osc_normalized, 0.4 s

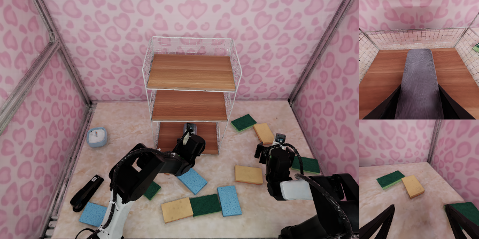R 376 -346 105, 89 -35 -31, -33 -94 10, 94. L 450 13 49, 86 -8 -50, -8 -100 0, 62. Camera -111 55 885, 64 0 -77, 0 -100 -1

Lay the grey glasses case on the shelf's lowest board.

[0.000, 0.000, 0.000, 0.000, 0.000, 0.000, -0.99, 0.055, -0.001, -0.041, -0.009, -0.002, 0.004, 0.53]
